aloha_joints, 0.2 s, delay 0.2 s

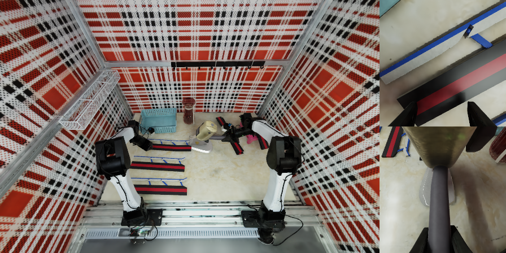R joints 3 122 96 -57 -50 -80, 425 -158 107, 5 77 -64, 100 -8 -2, 24. L joints 14 118 82 -45 14 45, 410 366 26, 19 -20 -96, -54 -84 6, 61. Camera -43 58 798, 64 1 -77, 1 -100 0
[0.243, 2.056, 1.423, -0.788, 0.245, 0.793, 0.70, 0.046, 2.133, 1.676, -0.997, -0.874, -1.404, 0.27]

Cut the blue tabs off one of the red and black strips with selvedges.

[0.263, 2.052, 1.466, -0.796, 0.191, 0.750, 0.71, 0.044, 2.128, 1.671, -0.992, -0.890, -1.410, 0.00]
